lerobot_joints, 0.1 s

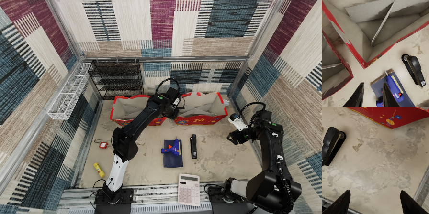R joints -24 72 67 -67 -20 -47, 264 -365 194, 39 18 -90, 43 -90 1, 77. L joints -39 125 130 -69 2 -6, 400 -23 208, 32 -30 -90, -56 -82 7, 30. Camera -106 46 903, 64 0 -77, -1 -100 -1
{"right_j1.pos": -24.5, "right_j2.pos": 72.4, "right_j3.pos": 67.4, "right_j4.pos": -66.5, "right_j5.pos": -19.5, "right_j6.pos": -47.4, "right_grip.pos": 82, "left_j1.pos": -38.7, "left_j2.pos": 124.5, "left_j3.pos": 129.6, "left_j4.pos": -68.8, "left_j5.pos": 2.0, "left_j6.pos": -5.7, "left_grip.pos": 31}

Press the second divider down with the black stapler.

{"right_j1.pos": -24.5, "right_j2.pos": 72.4, "right_j3.pos": 67.4, "right_j4.pos": -66.5, "right_j5.pos": -19.5, "right_j6.pos": -47.4, "right_grip.pos": 83, "left_j1.pos": -44.1, "left_j2.pos": 125.2, "left_j3.pos": 128.9, "left_j4.pos": -68.3, "left_j5.pos": -6.6, "left_j6.pos": -16.8, "left_grip.pos": 31}
